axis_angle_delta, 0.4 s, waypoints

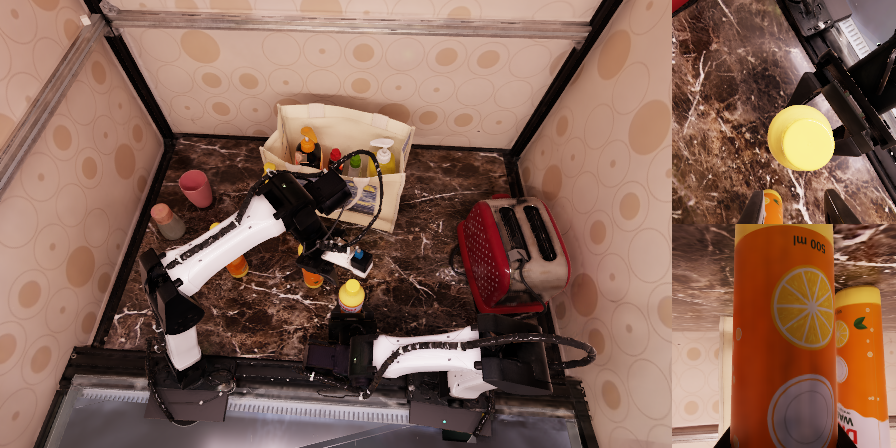R 155 -61 124, 87 7 -50, -7 100 1, 48. L 186 -31 239, -26 -44 -86, -87 48 2, 37. Camera -119 -42 977, 50 3 -87, 6 -100 0

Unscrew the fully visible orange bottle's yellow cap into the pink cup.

right position: 0.3 -0.1 0.1; rotation: -0.03 -0.97 -0.24 2.1; gripper: 0.3
left position: -0.9 0.0 0.7; rotation: -0.87 0.18 -0.46 2.7; gripper: 3.7
